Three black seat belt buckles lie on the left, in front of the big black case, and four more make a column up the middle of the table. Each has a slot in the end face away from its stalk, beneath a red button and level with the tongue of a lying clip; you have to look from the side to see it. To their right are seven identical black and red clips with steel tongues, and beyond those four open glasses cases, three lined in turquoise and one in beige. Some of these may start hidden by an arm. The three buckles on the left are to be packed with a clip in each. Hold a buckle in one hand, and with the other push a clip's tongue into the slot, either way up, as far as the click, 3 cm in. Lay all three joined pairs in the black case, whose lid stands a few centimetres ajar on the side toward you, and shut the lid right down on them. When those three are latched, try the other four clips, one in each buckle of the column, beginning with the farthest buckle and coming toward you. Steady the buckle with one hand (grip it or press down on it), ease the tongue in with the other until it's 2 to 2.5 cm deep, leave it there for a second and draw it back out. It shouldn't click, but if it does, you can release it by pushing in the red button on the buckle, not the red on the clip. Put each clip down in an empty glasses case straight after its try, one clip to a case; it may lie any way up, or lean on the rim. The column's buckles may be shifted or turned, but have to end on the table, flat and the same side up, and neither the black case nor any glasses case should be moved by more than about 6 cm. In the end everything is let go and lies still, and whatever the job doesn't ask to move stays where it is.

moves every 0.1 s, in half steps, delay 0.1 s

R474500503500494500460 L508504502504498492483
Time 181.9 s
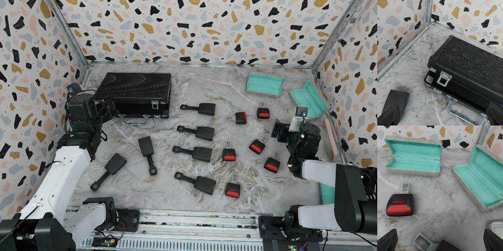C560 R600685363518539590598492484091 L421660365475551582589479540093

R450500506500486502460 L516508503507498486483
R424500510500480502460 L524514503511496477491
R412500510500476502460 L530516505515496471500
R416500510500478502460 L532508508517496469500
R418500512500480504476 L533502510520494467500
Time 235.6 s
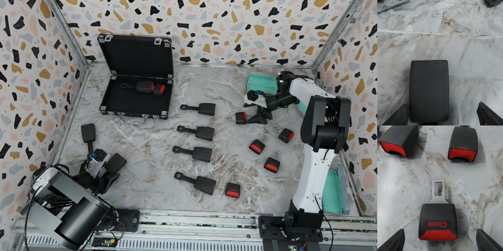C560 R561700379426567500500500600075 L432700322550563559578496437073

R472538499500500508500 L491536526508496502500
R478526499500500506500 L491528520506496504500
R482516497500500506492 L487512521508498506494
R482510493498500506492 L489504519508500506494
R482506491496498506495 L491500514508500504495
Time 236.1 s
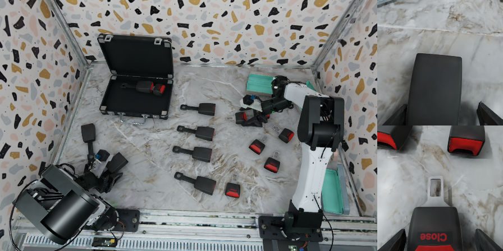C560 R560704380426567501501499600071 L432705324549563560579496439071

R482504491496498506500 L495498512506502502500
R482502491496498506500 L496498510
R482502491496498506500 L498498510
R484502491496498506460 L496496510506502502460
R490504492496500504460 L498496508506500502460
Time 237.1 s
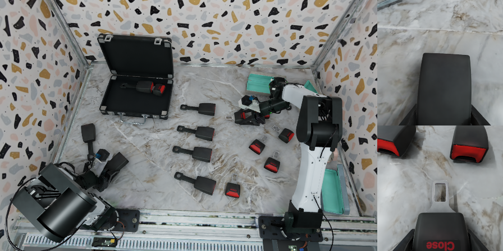C560 R557704379423564500500499600051 L431706325548563561579499439048

R502466496 L500444502
R500434494 L513408511502502500490
R500402494 L527386517502506498490
R487392485504494498490 L555412523498510492490
R477390473510490498490 L573446526491510486490
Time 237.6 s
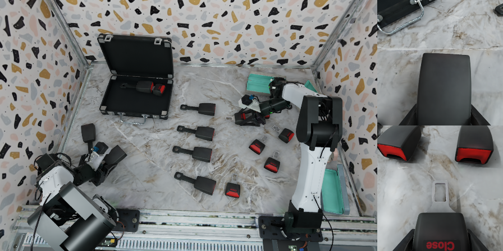C560 R556702377423564497500505600051 L432693328547563562576506435048

R468400462512486497490 L580474532487508485490
R461426448510484498490 L572486537492506492490
R461450440508484498490 L562492543498502500490
R461464438508482498490 L560496545502502504490
R461466444510482500490 L560494535504504504490
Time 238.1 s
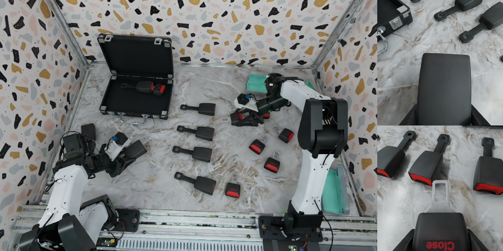C560 R549692368424564490492506600051 L452689331562563547564495423048

R460462450514482499490 L559490529508506506490
R462462452518482499490 L561488521510506506490
R460462454518482501490 L565488515512508505490
R460464456520482501490 L567486513514510503490
R460466458518484501490 L567482513516510503490
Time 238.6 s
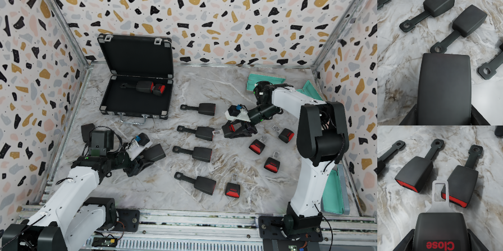C560 R539691353426563479480508598051 L470690327569565532549491413048

R456468456518484501490 L571480521518510501490
R454468460518486503490 L573482528518510501490
R458468466516488503490 L570480537520506499490
R469470481516492503490 L550470548524500497490
R470470491514496503490 L547456556528498495490
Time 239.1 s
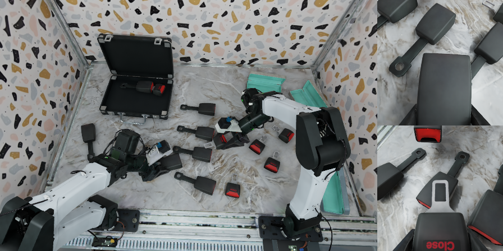C560 R530691343428564473470507595051 L483694322571568519536488408048

R470470495514498503490 L545450560530498493490
R468468496514498503490 L547452558530500493490
R470466497514498503490 L541456554528500493490
R476466501514500503490 L535456552526498493490
R480468505514502503490 L527456553526496493490
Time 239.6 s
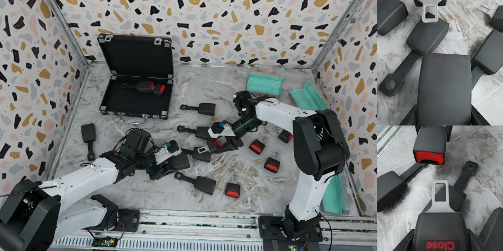C560 R524691339429564471467506594051 L490694323572568516531489406048

R482470507514502503490 L521456551526494493490
R480470509514502503490 L516458549526494493490
R480470509514502503490 L514458547526494493490
R485470511514500503490 L514458547526494493490
R489468513514500505490 L514458547526494493490
